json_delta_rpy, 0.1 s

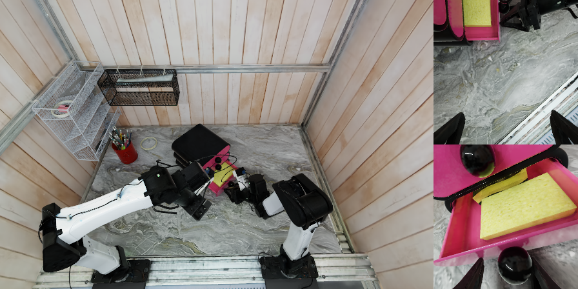R 321 -112 25, 57 64 -52, 55 -76 -35, 54. L 180 24 207, 26 -25 -93, -69 -72 0, 93. Camera -123 -49 880, 64 0 -77, -2 -100 -1

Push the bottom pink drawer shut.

{"right": {"position": {"x": 8.3, "y": 8.2, "z": 0.7}, "rotation": {"roll": 1.0, "pitch": -1.0, "yaw": -0.1}, "grip": 0.57}, "left": {"grip": 1.00}}
